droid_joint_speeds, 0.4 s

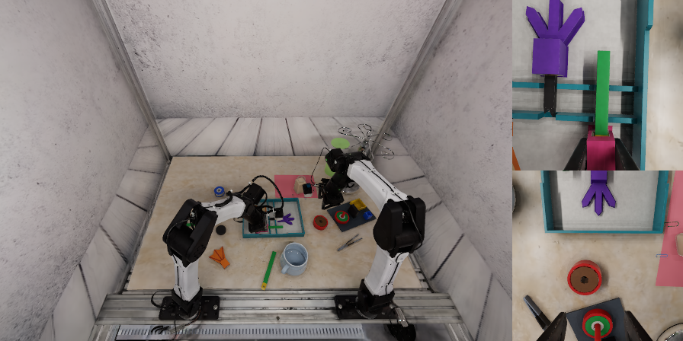R joints 12 107 96 -77 -12 -81, 347 -199 147, 0 21 -98, 100 3 0, 51. L joints -34 108 66 -30 21 49, 296 37 34, 5 -45 -89, -100 -7 -2, 20. Camera -144 76 886, 67 0 -74, 0 -100 0

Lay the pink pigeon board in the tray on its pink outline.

[0.00, 0.00, 0.00, 0.00, 0.00, 0.00, 0.47, 0.00, 0.03, 0.00, 0.01, 0.01, 0.00, 1.00]
